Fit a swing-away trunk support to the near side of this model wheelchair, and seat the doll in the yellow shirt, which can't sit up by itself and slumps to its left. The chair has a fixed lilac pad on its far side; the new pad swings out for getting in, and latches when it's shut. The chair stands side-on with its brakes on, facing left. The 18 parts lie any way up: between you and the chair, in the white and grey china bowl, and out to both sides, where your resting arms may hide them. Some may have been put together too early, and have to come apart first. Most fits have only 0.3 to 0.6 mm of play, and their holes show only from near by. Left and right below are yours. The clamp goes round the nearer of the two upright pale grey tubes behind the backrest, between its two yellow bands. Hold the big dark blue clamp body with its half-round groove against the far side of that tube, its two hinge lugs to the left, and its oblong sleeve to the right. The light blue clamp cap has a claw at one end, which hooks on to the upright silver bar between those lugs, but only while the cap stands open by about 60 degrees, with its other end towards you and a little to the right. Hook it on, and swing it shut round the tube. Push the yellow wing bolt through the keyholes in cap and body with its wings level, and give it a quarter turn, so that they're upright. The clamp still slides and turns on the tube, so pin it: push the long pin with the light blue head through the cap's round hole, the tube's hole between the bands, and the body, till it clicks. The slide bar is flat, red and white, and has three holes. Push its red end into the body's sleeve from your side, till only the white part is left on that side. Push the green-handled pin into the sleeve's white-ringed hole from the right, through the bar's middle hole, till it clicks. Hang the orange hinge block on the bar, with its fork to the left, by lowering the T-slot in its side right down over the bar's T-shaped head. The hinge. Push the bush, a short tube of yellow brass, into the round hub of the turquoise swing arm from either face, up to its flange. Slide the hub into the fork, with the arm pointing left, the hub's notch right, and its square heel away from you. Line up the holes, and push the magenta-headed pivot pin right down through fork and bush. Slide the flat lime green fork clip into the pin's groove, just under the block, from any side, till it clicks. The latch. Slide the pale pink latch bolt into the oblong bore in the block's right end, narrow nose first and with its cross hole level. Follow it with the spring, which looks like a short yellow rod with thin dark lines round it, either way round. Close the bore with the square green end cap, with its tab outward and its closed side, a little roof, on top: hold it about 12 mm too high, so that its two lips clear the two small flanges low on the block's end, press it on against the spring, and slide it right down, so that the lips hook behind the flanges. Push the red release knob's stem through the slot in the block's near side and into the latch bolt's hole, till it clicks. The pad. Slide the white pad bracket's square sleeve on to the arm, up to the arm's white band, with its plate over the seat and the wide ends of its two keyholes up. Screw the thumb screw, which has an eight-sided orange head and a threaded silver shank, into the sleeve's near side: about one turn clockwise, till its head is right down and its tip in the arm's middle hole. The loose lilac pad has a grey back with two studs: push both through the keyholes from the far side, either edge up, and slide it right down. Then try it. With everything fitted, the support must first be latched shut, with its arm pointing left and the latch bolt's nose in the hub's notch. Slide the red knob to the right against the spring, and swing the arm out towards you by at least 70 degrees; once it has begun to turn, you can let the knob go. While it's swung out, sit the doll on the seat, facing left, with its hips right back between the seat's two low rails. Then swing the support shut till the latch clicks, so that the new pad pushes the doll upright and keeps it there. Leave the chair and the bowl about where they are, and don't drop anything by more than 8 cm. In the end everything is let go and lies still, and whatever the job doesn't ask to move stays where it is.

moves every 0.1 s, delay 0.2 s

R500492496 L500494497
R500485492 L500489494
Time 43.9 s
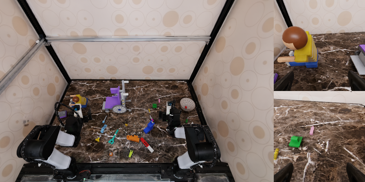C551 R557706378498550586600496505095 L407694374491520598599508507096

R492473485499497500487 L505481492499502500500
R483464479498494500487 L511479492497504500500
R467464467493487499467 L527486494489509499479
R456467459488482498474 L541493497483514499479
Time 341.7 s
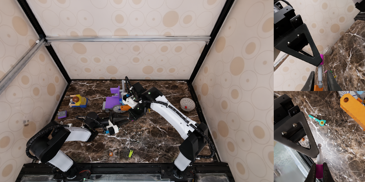C551 R493667340456590496564534569013 L489670341599494511511583446022

L501502503
L500502503
L499502503
L499501503
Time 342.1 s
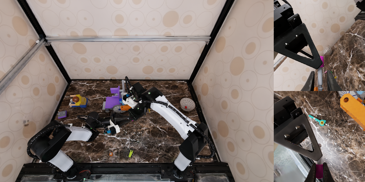C551 R493667340456590496564534569013 L491670341599494512511583446022

L499501502
L499501502
hold
hold
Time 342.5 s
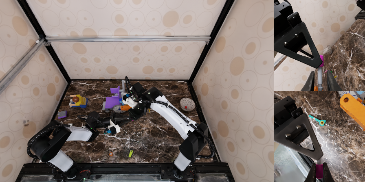C551 R493667340456590496564534569013 L491670342599495513511583446022

L500500500500500500495
L500500500500500500495
L500500500500500500490
L500500500500500500491
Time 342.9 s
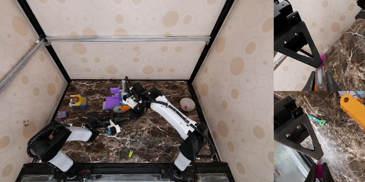C551 R493667340456590496564534569013 L491670342599495513511583446019

L500500500500500500493
L500500500500500500495
L500500500500500500495
L500500499500500500495
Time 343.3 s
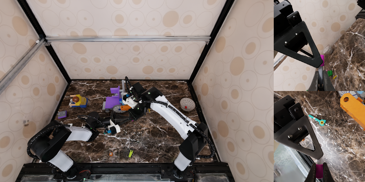C551 R493667340456590496564534568013 L491670342599495513512583446007

L500500499500500500495
L500500500500500500505
hold
hold
hold
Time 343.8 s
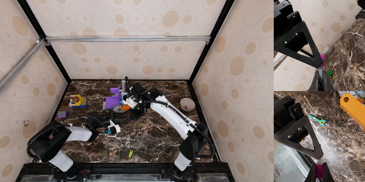C551 R493667340456590496564534568013 L491670342599495513512583446007

hold
R500500500500500500515
R501500500500500500515
R501500500500500500510
hold
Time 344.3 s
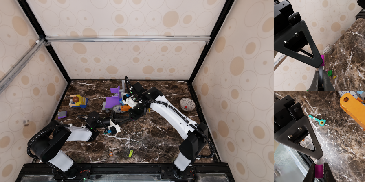C551 R493667340456590496564534568026 L491670342599495513512583446007

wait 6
R503496500503502503500
R506491500506504507500
R508489499510506511500
R508485500514507515500
R504486502517509519500
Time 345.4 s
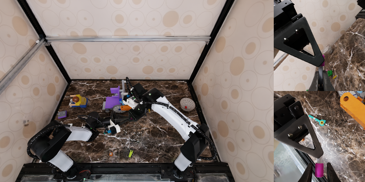C551 R494667339455589498564534569027 L491670342599495513512583446007

R501489504519510521500
R497493506519510522500
R495492509521510523500
R493491512522511524500
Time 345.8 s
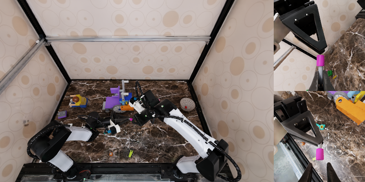C551 R499666335441579516564535568027 L491670342599495513512583446007

R493490512523512524500
R493487512524513525500
R493485511525513526500
R494483512526514527500
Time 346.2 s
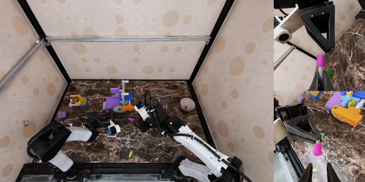C551 R500669334430563533564535568027 L491670342599495513512583446007

R495481512526514528500
R496479513525514527500
R497476513525514527500
R497473513523513526500
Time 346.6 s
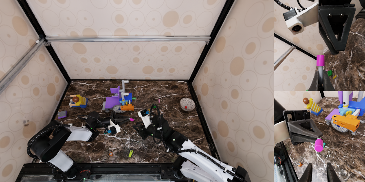C551 R499673332424543548563535570027 L491670342599495513512583446007

R499472511521513525500
R500471511519511523500
R502473509516510520500
R503475508514509518500
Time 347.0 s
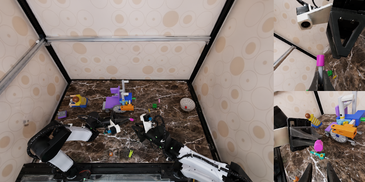C551 R497674334423519560563533570027 L491670342599495513512583446007

R504476505512508516500
R504479504510506514500
R506481503508506512500
R506483502507505510500
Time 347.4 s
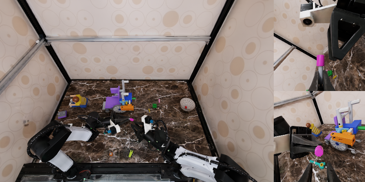C551 R496672335425506565563533570027 L491670342599495513512583446007

R505486501505504507500
R505490501504503506500
R505493501503502504500
R504495501502502504500
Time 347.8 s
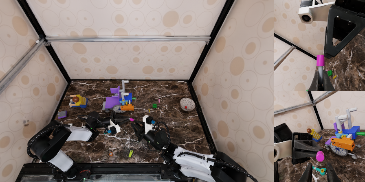C551 R497669335426500567563534570027 L491670342599495513512583446007

R504496501501502503500
R503497501
R502498500
hold
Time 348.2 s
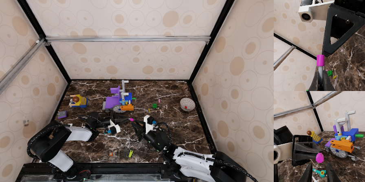C551 R498668336427496568563534569027 L491670342599495513512583446007

hold
hold
hold
R496500502
R494501505500500499500
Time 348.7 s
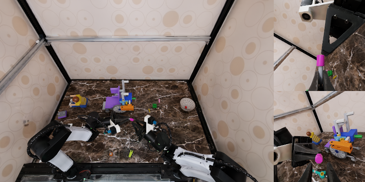C551 R498667336428496569563535569027 L491670342599495513512583446007

R492501507
R491498508500501499500
R492491507
R492487507502501502500
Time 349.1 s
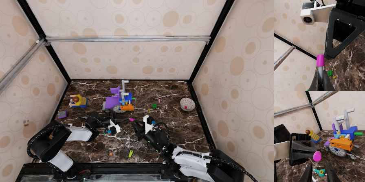C551 R497671337427500569565534568027 L491670342599495513512583446007

R491488508503501502500
R491490507
R493490506
R495488504
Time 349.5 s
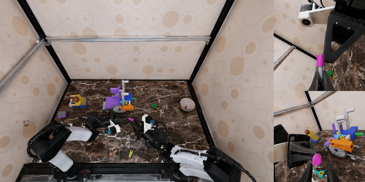C551 R495671338428500570565534567027 L491670342599495513512583446007

R496487504
R496489504
R496490503
R497492503
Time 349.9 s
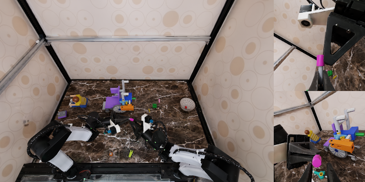C551 R495670338428499570565535568027 L491670342599495513512583446007

R498496502
R499499501
hold
hold
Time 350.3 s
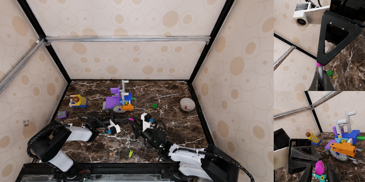C551 R494667339428497570564535568027 L491670342599495513512583446007

R500501500500500499495
R500501500500500499495
R500501500499500499490
R500501500499500499490
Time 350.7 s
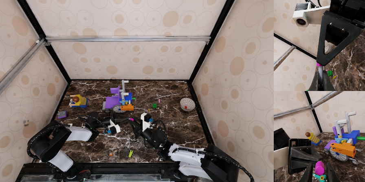C551 R494667339428497570565534568023 L491670342599495513512583446007

R500501500499500499490
R501501499499500500493
R500501499500499500493
R500501499500499500495
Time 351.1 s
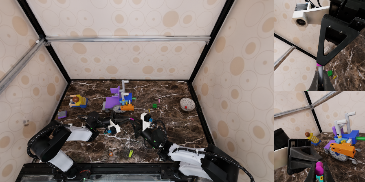C551 R494667339429497570565534568013 L491670342599495513512584446007

R500501499500499500495
R501501500500500500505
hold
hold
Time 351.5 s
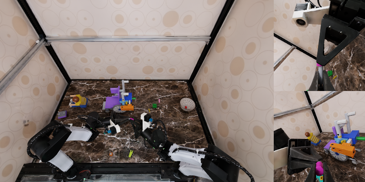C551 R494667339429497570565534568013 L491670342599495513512584446007

hold
L500501500500500500514
L500501500500500500514
L500501500500500500510
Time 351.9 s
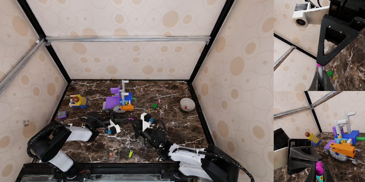C551 R494667339429497570565534568013 L491670342599495513512584446011

hold
hold
hold
hold
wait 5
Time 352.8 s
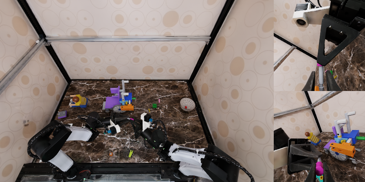C551 R494668339429497570565534568013 L491670342599494513512584446020

hold
L487501498
L475502496
L459510501496498503500
L451513506494496505500
R492499507498500497500 L448527515486493509500
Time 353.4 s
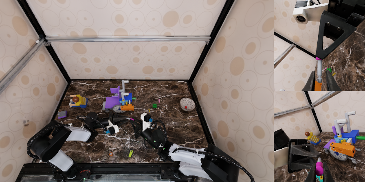C551 R494668339429497570565534568013 L485673343599496516512583445020

R485499514496501493500 L449544520478490513500
R474499524493501488500 L450557516471489515500
R468500532490502483500 L449563510466488516500
R467506536486502477500 L449560498464489514500
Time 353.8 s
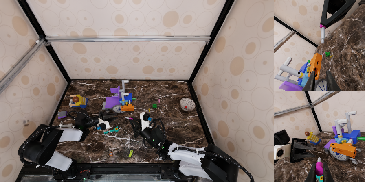C551 R490666342428500570566533567013 L467682352595509531514575435020

R469513536484502473500 L450557489463490512500
R475518533481502470500 L454548478462491508500
R481523529480502468500 L458542468461492505500
R489524524479502467500 L465532458461493501500
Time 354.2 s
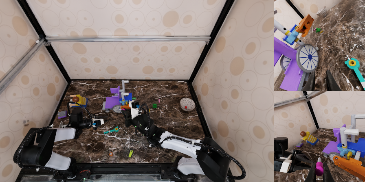C551 R479660354432519571573528563013 L449699354586534539519551416020

R496524519478501467500 L471524453462494498500
R504523514478501467500 L485518452465495495500
R510522509478501467500 L496513453467495493500
R516522502478500468500 L508509466477498494500
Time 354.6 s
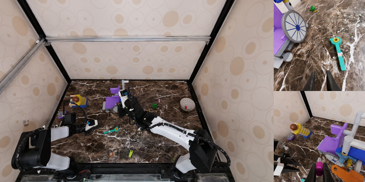C551 R473659364441545567580519557013 L437709345580549534529518406020

R520521498478500469500 L513508479485499495500
R524521493479500472500 L514507488491499496500
R525519491481500474500 L513505494494499497500
R523521491483500477500 L508503497496499498500
